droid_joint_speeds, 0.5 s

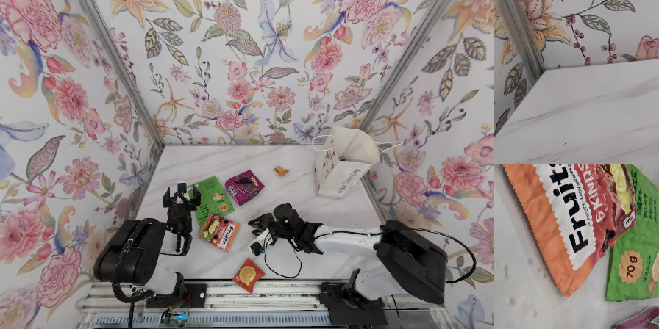R joints 51 90 35 19 -15 -80, 215 35 77, 28 77 -57, 53 37 77, 40. L joints -5 92 11 76 -20 12, 360 333 132, 96 27 -7, 25 -94 -23, 94. Camera -61 59 799, 64 0 -77, 0 -100 0

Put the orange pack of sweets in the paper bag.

[0.29, 0.17, 0.00, 0.17, 0.02, -0.34, 0.58, 0.00, 0.00, 0.00, 0.00, 0.00, 0.00, 0.00]
